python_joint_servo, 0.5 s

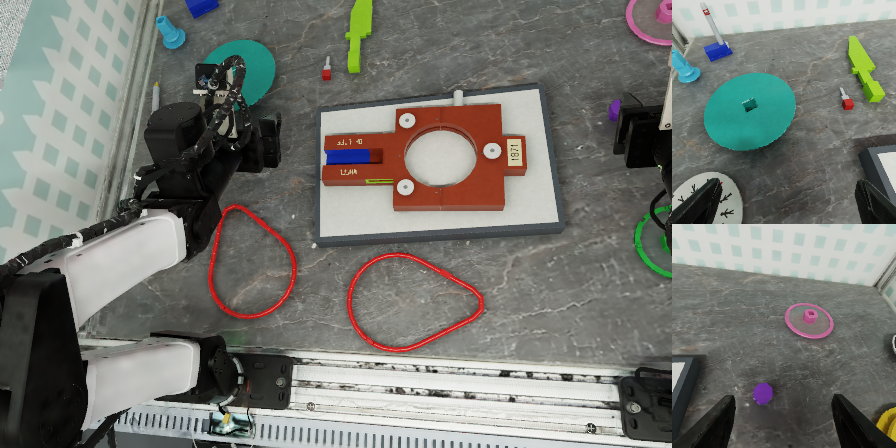R joints 14 79 20 33 15 0, 360 -257 107, 91 -4 -42, 1 -99 11, 71. L joints -3 79 24 23 -2 5, 365 294 90, 84 0 -54, -5 -100 -7, 93. Camera -1 3 712, 31 21 -93, 7 -98 -20
right.servo_j([0.250, 1.379, 0.351, 0.576, 0.260, 0.003])
right.gripper.move(0.071)
left.servo_j([-0.051, 1.382, 0.415, 0.409, -0.029, 0.079])
left.gripper.move(0.093)

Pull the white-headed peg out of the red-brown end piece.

right.servo_j([0.435, 1.524, 0.821, -0.196, 0.197, 0.296])
right.gripper.move(0.047)
left.servo_j([-0.052, 1.326, 0.643, -0.102, 0.203, 0.445])
